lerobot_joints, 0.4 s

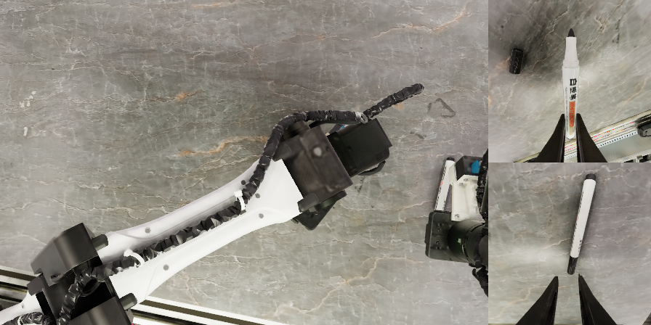R joints 0 90 52 -45 1 -6, 280 -307 47, 12 -2 -99, 9 -100 3, 28. L joints -51 136 122 -76 6 -23, 280 -65 70, -10 -8 -99, -47 -88 11, 13. Camera 233 9 748, 13 2 -99, 20 -98 1
{"right_j1.pos": -0.3, "right_j2.pos": 90.0, "right_j3.pos": 51.6, "right_j4.pos": -44.6, "right_j5.pos": 1.1, "right_j6.pos": -6.3, "right_grip.pos": 31, "left_j1.pos": -51.0, "left_j2.pos": 135.8, "left_j3.pos": 122.3, "left_j4.pos": -75.6, "left_j5.pos": 6.3, "left_j6.pos": -22.9, "left_grip.pos": 14}

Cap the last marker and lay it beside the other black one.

{"right_j1.pos": 0.3, "right_j2.pos": 88.2, "right_j3.pos": 51.0, "right_j4.pos": -43.9, "right_j5.pos": 1.0, "right_j6.pos": -62.8, "right_grip.pos": 31, "left_j1.pos": -42.6, "left_j2.pos": 125.8, "left_j3.pos": 105.5, "left_j4.pos": -79.5, "left_j5.pos": 24.4, "left_j6.pos": -6.1, "left_grip.pos": 0}
